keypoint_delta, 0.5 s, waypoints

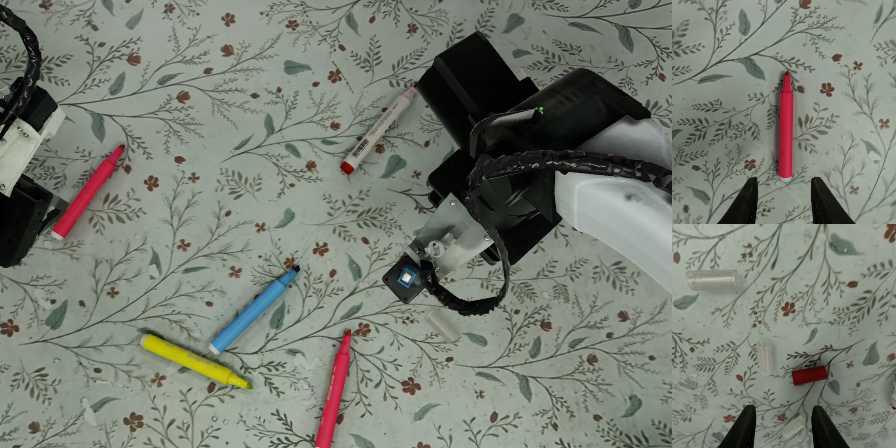R 133 665 183, -3 100 4, -67 -5 74, 36. L -282 666 205, 22 91 36, 85 0 -52, 36. Camera 750, 0 97 26, 100 0 0

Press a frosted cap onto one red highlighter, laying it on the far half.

R501507495507496490512503483 L502504500502500496494501500
